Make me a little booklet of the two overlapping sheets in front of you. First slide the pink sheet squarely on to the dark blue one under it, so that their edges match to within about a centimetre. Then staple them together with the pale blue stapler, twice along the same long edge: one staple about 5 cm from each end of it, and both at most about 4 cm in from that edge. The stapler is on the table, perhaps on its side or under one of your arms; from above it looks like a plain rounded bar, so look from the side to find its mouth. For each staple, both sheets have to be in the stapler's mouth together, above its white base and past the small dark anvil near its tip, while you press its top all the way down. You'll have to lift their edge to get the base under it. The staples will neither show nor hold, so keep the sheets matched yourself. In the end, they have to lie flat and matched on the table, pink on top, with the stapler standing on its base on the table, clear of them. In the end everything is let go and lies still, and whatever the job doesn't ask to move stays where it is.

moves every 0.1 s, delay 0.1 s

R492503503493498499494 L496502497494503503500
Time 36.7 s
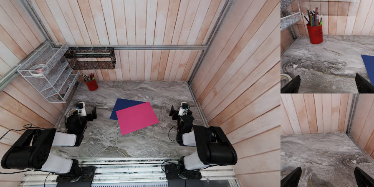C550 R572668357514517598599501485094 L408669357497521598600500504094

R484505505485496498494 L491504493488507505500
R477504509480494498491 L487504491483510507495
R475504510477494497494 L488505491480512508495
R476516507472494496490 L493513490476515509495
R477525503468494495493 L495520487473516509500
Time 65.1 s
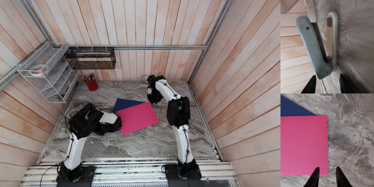C550 R529681371501600498595500532031 L411693327408538514537593493041

L500499502
L500499502
L500499502
L500500502
hold
hold
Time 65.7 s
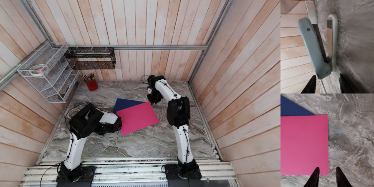C550 R529681371501600498595500532031 L411693327408538515537593494041

hold
L499484500499500500513
L500468500499500500513
L499463502500500497517
L498459504500499493510
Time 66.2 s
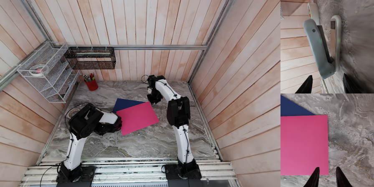C550 R529681371501600498595500532031 L411691328408536516536593494055

L496462504499501488506
L495471503498502483500
L492480502497503479500
L492486503497504477500
L495490504497505476500
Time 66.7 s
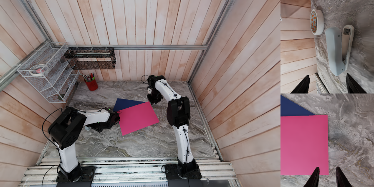C550 R529681371501600498595500532031 L411683330417552521553585497063

L497492506498506475500
L498493507498507475500
L498494508499508474500
L499493509500508474500
L500493509500508473500
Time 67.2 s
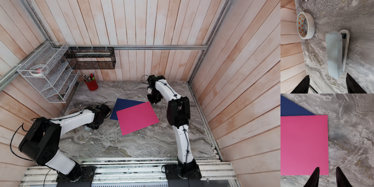C550 R529681371501600498595500532031 L409682332438574524576565495063

L501493510501509473505
L501493509502509473505
L502492508502510473500
L504491509503510472500
L505490510504510472500
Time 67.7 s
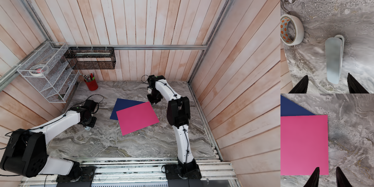C550 R529681371501600498595500532031 L406683335464590526592539491067

L506489509505510472500
L507488509506510472500
L507486510507510472500
L508485508507509479500
L509484507506508487500
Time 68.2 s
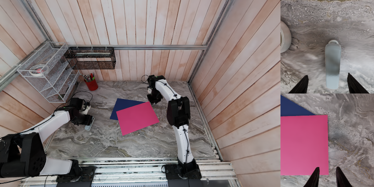C550 R529681371501600498595500532031 L405684337495596527599509488067

L509484506506507492500
L505484505505505495500
L502484505505503497500
L501484505505502498500
L500485505505502499500
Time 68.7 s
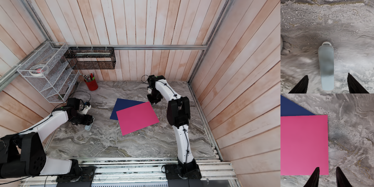C550 R529681371501600498595500532031 L407684338504596528599501483067

L499486504504501499500
L499491502
L499497500
L500501498
hold
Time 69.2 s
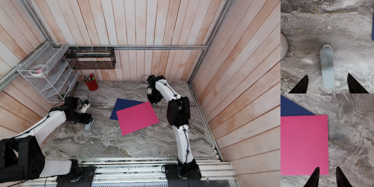C550 R529681371501600498595500532031 L407680339506594533598500482067

hold
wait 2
R500514499 L499511501500498500500
R499526498500499500500 L499519502500496500500
R499526497 L499521502500496500500
R498523500 L499526499498496500500
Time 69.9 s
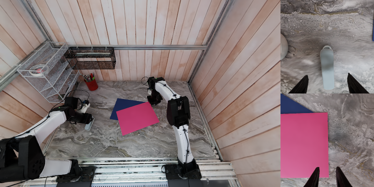C550 R529686369501600496595500532031 L407681340506594534598500482067

R496519505504499501500 L499525499499497501500
R496518504503498501500 L499523499
R497514504503499501500 L499523499
R497512504503499501500 L500522500
R498512502 L500522499
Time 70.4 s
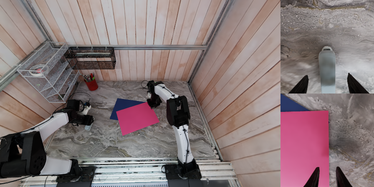C550 R529693369501600497595500532031 L407687340506594534599500484067

R498510501 L500520498
R498509501 L500516498
R498510501 L500512498
R499511500 L500510497
R499512500 L500510496
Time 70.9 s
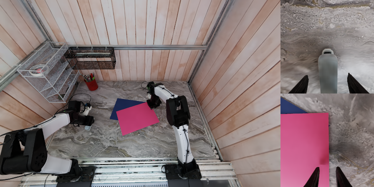C550 R529695370500600499595500532031 L407690341506594535599500484067

R499511498 L501511495497499500500
R499510498 L501511495497499500500
R499508498 L500509495
R499508498 L500506496
R500508497
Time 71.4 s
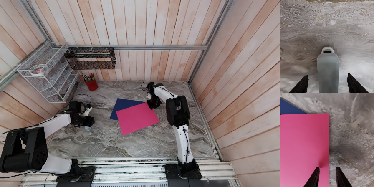C550 R529696370500600499595500533031 L407692339505594533599499485067

R500508497
R500507497
R500505498
R499502499
hold
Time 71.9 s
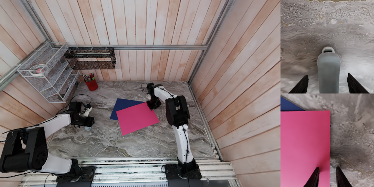C550 R529698369501600498594500533031 L407692339505594533599500486067

hold
hold
R500500500500500500489 L500500500500500500480
R500499500500500500489 L500500500500500500480
R501499500500500500494 L500500500500500500489
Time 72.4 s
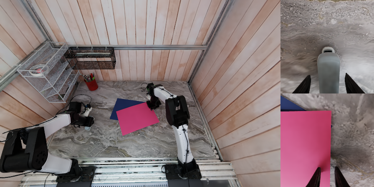C550 R528698369501600498594500533023 L407692339505594533599500486054

hold
hold
hold
R501500501500500500490 L500500500500500500476
R501500501500500500490 L500500500500500500476
R501500501500500500494 L500500500500500500487
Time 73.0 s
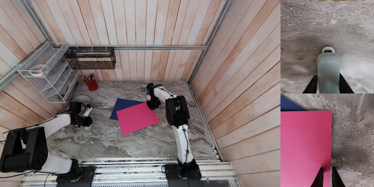C550 R528698369501600498594500534016 L407692339505594533599500486037

hold
hold
hold
R500499501500500500489 L500500500500500500473
R500499501500500500489
R500499501500500500493
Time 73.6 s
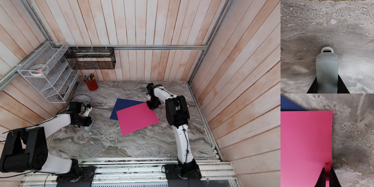C550 R528698369501600498594500534008 L407692339505594533599500486028

R499499501500500500493
R499499501500500500493
hold
hold
hold
hold
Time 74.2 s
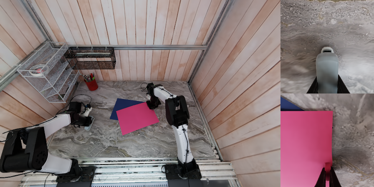C550 R528698370501600499594500534008 L407692339505594533599500486028

hold
R500495499 L501491499
R500490499 L502481499
R499488499500503500493 L515476495
R498488498500505500493 L528471493
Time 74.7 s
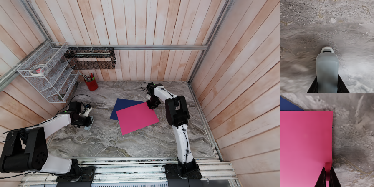C550 R528697370501600498594500534008 L407692338505595531599500486028

R497491497500506500493 L530471497
R495492496500510500493 L531473497503499500490
R492492496501514500493 L532475497503498500490
R490492496501515500493 L532475496503497501490
R488492496502516500493 L536475496503497500490
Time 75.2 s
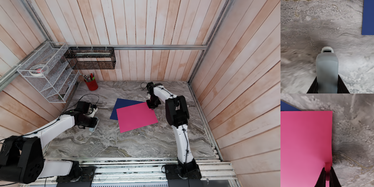C550 R527696369501600497597500525008 L421687334506595529598500482028

R488492496502518501493 L535474496504496500490
R489492496502517501493 L533476496504496500490
R490492496502518501493 L534479495504495499490
R490492496502519501493 L536480496504495499490
R491492496502518501493 L533482497504495499490
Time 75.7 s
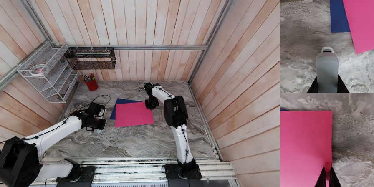C550 R524696368501600497600499507008 L436683329506596529598501480028

R487494494502519501493 L534484498504495499490
R483495493502520501493 L535489497503495500490
R484496493502517501493 L530492498502496500490
R488496495501512501493 L532495497503496500490
R494496497501508501493 L533496498503496500490
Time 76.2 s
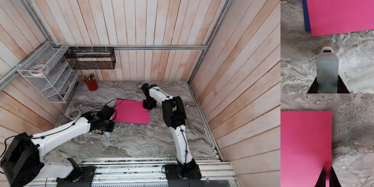C550 R520696366501600497599498487008 L451681325506595529598500479028

R497495499501505501493 L529495500504496500490
R498495499501504501493 L533496499504496499490
R498495499501503501493 L532495501504496498490
R498495499 L533496502504496498490
R498495499 L525494504504497498490
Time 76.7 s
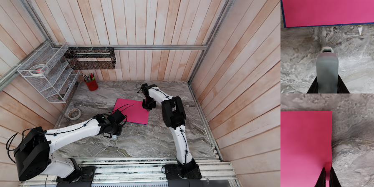C550 R519696366501600497598498482008 L463684320504596529598502479028

R498495499 L520493505505497498490
R498496499 L518492505505497498490
R499496499 L519492505505498499490
R499495500 L519493505504498499490
R499495501 L516492506504498499490
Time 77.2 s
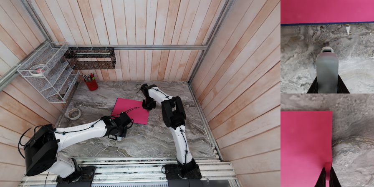C550 R519696365501600497598498481008 L470686319504596529598502480028

R499496502 L514492506504498498490
R499498501 L513492505504498499490
L513492505504499499490
L513492506504499499490
L510492506503499499490
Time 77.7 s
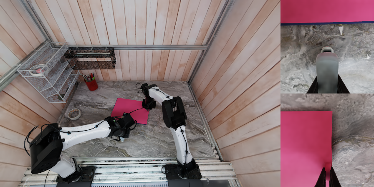C550 R519695366500600498598499481008 L474686318504595530598502481028

L507491507503499499490
L506491507504499499490
L505491506503499499490
L505491506503499499490
L505491506503500499490
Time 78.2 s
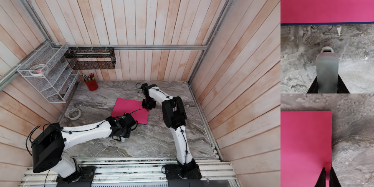C550 R519695366500600498598499481008 L475686318504595530598501481028

L503493505503500499490
L501496503
L500498501
L500498501
L500498500
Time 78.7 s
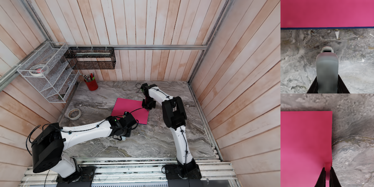C550 R519695366500600498598499481008 L476685319505595532598501482028

L500498500
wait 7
R500503500
R499504499
R499506498500499500493
R499507498
R500505498
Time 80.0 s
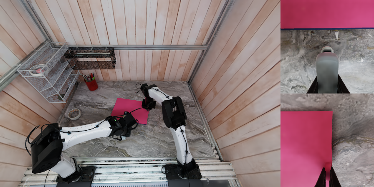C550 R518696365500600498598499481008 L476684320505594533598501482028

R500503500
R500502500
hold
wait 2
R500501500500499500522
R500501500500499500522
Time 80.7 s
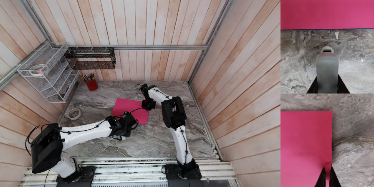C550 R518697365500600498598500481010 L476684320505594533598501482028

R500501499500499500517
hold
hold
hold
R500501501
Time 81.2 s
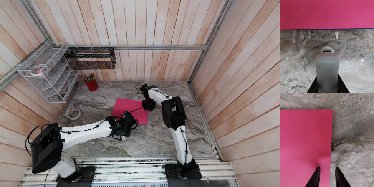C550 R518697365500600498598499482028 L476684320505594533598501482028

R500502500
R500503500
R500504500
R500503501
R500502500
R501502499
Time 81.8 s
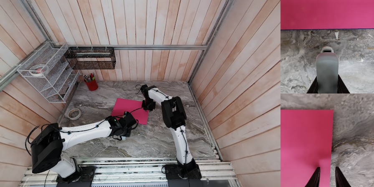C550 R518698365500600499598500482028 L476684320505594533598501482028

R501502499
hold
R500501500500500500491
R500501500500500499491
R500501500500500499495
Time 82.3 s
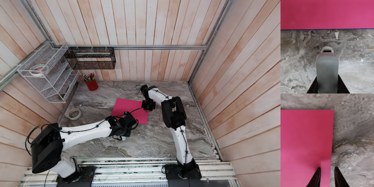C550 R518698365500600499598500482023 L476684320505594533598501482028

hold
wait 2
R501501500500501499490
R501501500500501499490
R501501500500501500494
hold
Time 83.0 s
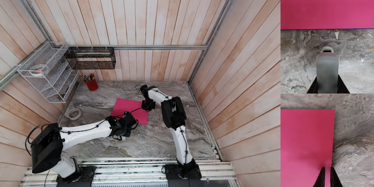C550 R518698365500600499598500483011 L476684320505594533598501482028

hold
hold
R501501500499500500489
R501501500499500500489
R501501500499500500493
R501501500499500500493
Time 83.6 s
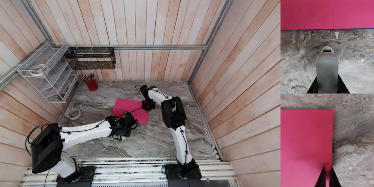C550 R518698365500600499598500483008 L476684320505594533598501482028

R501501500499500500493
hold
hold
hold
hold
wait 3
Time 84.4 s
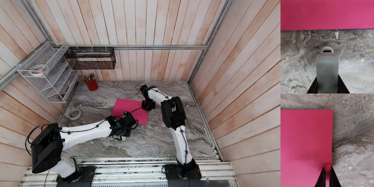C550 R518698365501600498598499483008 L476684320505594533598501482028

R499496500
R499491500
R499488500502500506493
R499486500503500513493
R499484500504500519493
R498477502506500523493
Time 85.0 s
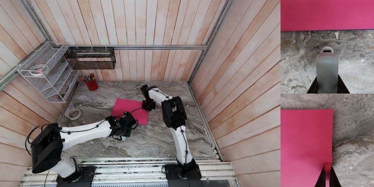C550 R518698364496600497598504482008 L476684319505594533598501482028

R495474504508500526493
R491472506510499527493
R488470508511498528493
R487469509512497529493
R487473508511497522493
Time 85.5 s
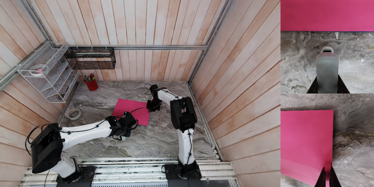C550 R520694363470595499593529478008 L476684319505594533598501482028

R488477507509497515493
R489479507509497509493
R490481506508497507493
R492482504507498505493
R494483503507498504493
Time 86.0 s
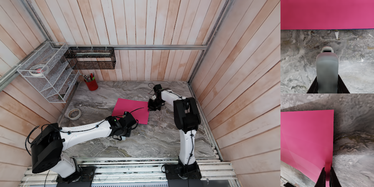C550 R519692364458591503588542479008 L476684319505594533598501482028

R495485503506498503493
R496490503504498502493
R497498501
R499502499
R499502499
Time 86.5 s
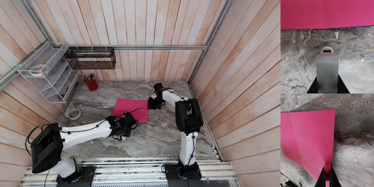C550 R518688365455589507587546483008 L476684319505594533598501482028

R500503499
R500503499
R501502499
R501503499
R501502499
R501502499
R501502499
R501502499
R501504499 L514506499
R501505499 L528512499
R501505499 L539516499
R501505499 L545516502501500500490
R500504500 L542510505
R500504500 L540506507502497499490
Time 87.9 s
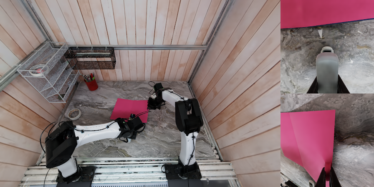C550 R518688365455589507587546484008 L487690317505595531597502478028

R500504500 L532503510502496499490
R500504500 L523503512502496501490
R500504500 L511503514501497502490
R500504500 L505503517501497503490
R500503500 L502503517501498503490
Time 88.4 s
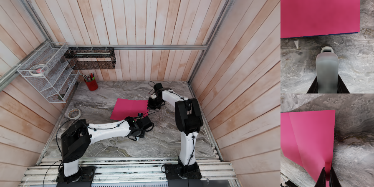C550 R518688365455589507587546484008 L499690320508594532598499478028

L501503517501498503490
L499503516501498503490
L499503515500499503490
L499501514
L500500514
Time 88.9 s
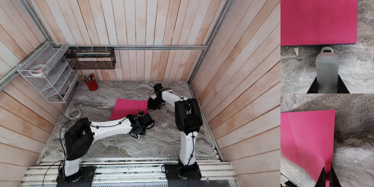C550 R518689365455589507587546484008 L500690324508594532598499479028

L500500515
L501501515
L500503514
L500504512
L500505511
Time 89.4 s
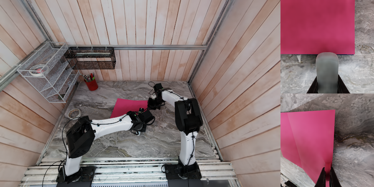C550 R518689365455589507587546484008 L501688329507594533598500479028

L501505512
L501505513
L501505514
L500505511
L500505507
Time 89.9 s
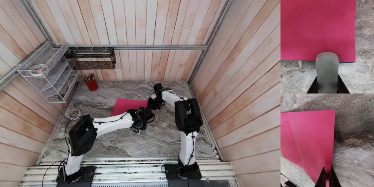C550 R518689365455589507587546484008 L501688332507594533598500479028

L500505504
L500505504
L500505504
L500505504
L500504503
L499502502
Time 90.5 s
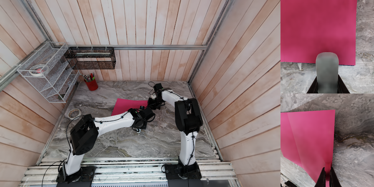C550 R518689365455589507587546484008 L501689333506594533598501479028

hold
hold
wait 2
R501502500 L497503500
R501505500 L494505499
R500507500 L494508499
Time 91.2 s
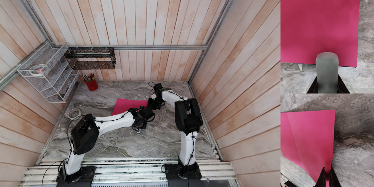C550 R518689365455589507587546484008 L501689333505595532598501480028

R500509501 L495511498
R500510501 L497511498495500501490
R500510502 L499511499491500501490
R500506502 L499512499487500502490
R500503503 L498512498484500503490
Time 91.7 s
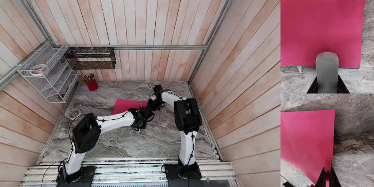C550 R518692364455589506588545483008 L501692334505596528598501480028

R500501502 L495515493482501505490
L493520488479501506490
L491519485483502506490
L491516484487501505490
L491513485492501504490
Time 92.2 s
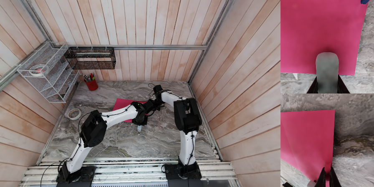C550 R518693365455589507588546484008 L502693337504599515598499481028

L491511486493501504490
L491511487493501504490
L491511487493501504490
L491510488494500504490
L493509490496500504490
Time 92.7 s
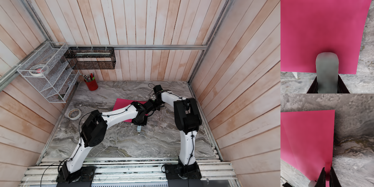C550 R518693365455589507587546484008 L502694336503599512598499480028

L494507493497500503490
L494506494498500503490
L494506494498500503490
L495506494498500502490
L495506494498500502490
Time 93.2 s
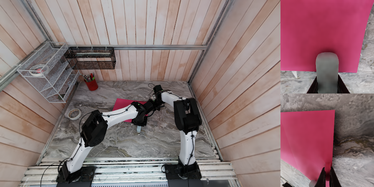C550 R518693365455589507587546484008 L501695335503599511598499480028

L495506495498500502490
L495506495498500503490
L495506494498500503490
L495506495498500503490
L495506495498500503490
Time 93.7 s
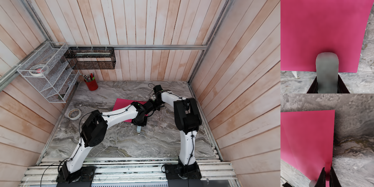C550 R518693365455589507587546484008 L501695335503599511598499480028

L495506495498500502490
L495506495498500503490
L495506495498500502490
L495505495498500503490
L494506495498500503490
L495498495500500502490
L494490496502500502490
L494484496505500501490
L495479498509499500490
